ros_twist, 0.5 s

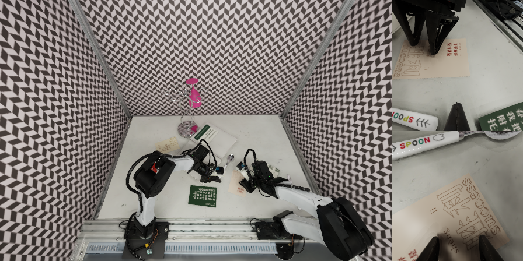R 235 -186 17, 42 32 -85, 66 -75 4, 42. L 222 -47 42, -31 -77 -56, -93 37 1, 0. Camera -108 61 881, 63 1 -78, 0 -100 -1

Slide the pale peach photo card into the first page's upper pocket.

right_twist: {linear: {x: -0.004, y: 0.001, z: 0.070}, angular: {x: 0.00, y: 0.02, z: 0.00}}
right_gripper: {position: 0.042}
left_twist: {linear: {x: 0.000, y: 0.000, z: 0.000}, angular: {x: 0.00, y: 0.00, z: 0.00}}
left_gripper: {position: 0.000}
